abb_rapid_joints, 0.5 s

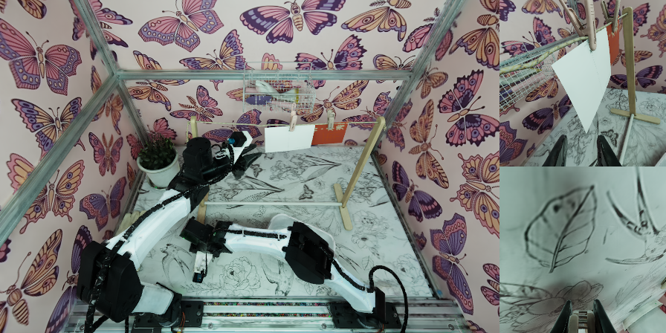R joints 71 140 114 -37 8 -104, 208 235 28, 27 39 -88, 5 91 42, 18. L joints -24 81 66 11 34 16, 370 42 364, 53 -85 -5, -83 -50 -23, 26. Camera -117 57 865, 65 0 -76, 1 -100 0
T_ROB_R: MoveAbsJ [71.2,139.8,113.8,-37.1,8.0,-104.2], vmax, fine, tool0;
T_ROB_R: g_MoveTo 18.1;
T_ROB_L: MoveAbsJ [-24.0,81.0,66.0,10.5,34.3,16.5], vmax, fine, tool0;
T_ROB_L: g_MoveTo 26.1;

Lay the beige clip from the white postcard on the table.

T_ROB_R: MoveAbsJ [71.4,140.7,115.3,-38.4,9.5,-104.8], vmax, fine, tool0;
T_ROB_R: g_MoveTo 14.3;
T_ROB_L: MoveAbsJ [-24.2,80.8,67.7,10.7,33.2,16.5], vmax, fine, tool0;
T_ROB_L: g_MoveTo 26.8;
